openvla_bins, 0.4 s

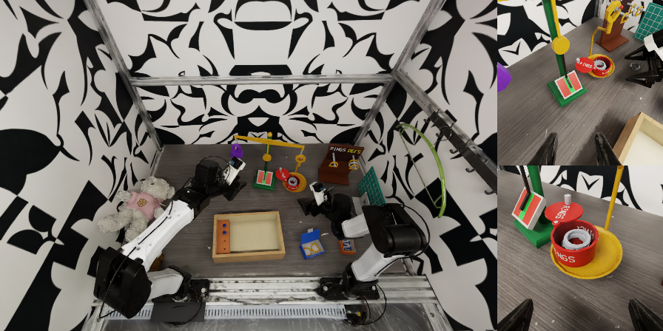R 269 138 957, -47 -38 80, 85 -45 28, 88. L -31 60 801, 64 -13 75, 67 58 -47, 32. Camera 903, 0 -62 -78

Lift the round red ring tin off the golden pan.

122 123 136 127 128 128 253 128 128 128 128 128 128 90
